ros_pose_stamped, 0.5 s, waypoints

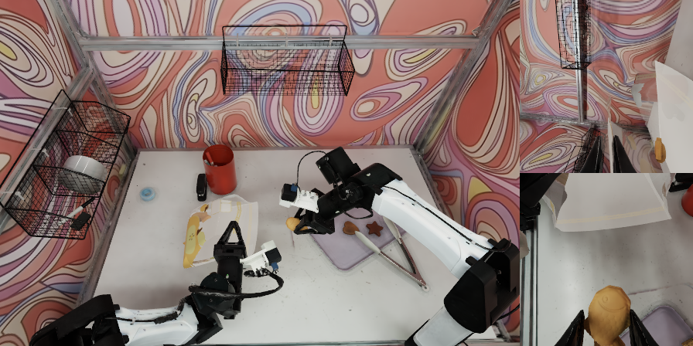R 277 -29 215, 1 60 -80, 99 -13 -8, 41. L 261 134 239, 99 -4 11, 11 -5 -99, 11. Camera -109 71 890, 64 0 -77, -1 -100 -1
right_pose: {position: {x: 0.2769, y: -0.0289, z: 0.2152}, orientation: {x: -0.721, y: -0.618, z: -0.209, w: 0.236}}
right_gripper: {position: 0.0408}
left_pose: {position: {x: 0.2612, y: 0.1344, z: 0.2390}, orientation: {x: -0.473, y: 0.472, z: -0.549, w: 0.502}}
left_gripper: {position: 0.0110}

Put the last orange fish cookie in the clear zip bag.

right_pose: {position: {x: 0.2713, y: -0.0016, z: 0.2214}, orientation: {x: -0.700, y: -0.630, z: -0.219, w: 0.255}}
right_gripper: {position: 0.0000}
left_pose: {position: {x: 0.2613, y: 0.1344, z: 0.2390}, orientation: {x: -0.473, y: 0.472, z: -0.550, w: 0.502}}
left_gripper: {position: 0.0000}
